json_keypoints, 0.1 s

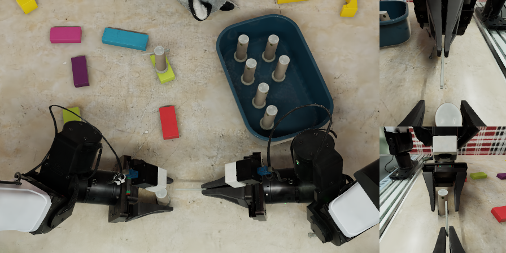R 190 -31 64, 0 98 -21, 100 0 0, 3. L 188 46 34, -1 -90 -44, -100 1 1, 43. Camera -2 0 853, 36 0 -93, 0 -100 0
{"right": {"points": [189.6, -147.9, 89.1, 178.2, -30.5, 63.9, 201.2, -30.5, 64.0]}, "left": {"points": [188.7, 153.6, 87.5, 156.2, 46.2, 34.6, 219.3, 45.9, 34.1]}}

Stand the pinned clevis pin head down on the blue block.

{"right": {"points": [185.0, -144.1, 87.2, 175.2, -26.6, 63.0, 195.2, -26.6, 62.9]}, "left": {"points": [187.4, 155.5, 87.5, 152.9, 47.7, 36.4, 217.0, 46.2, 36.4]}}
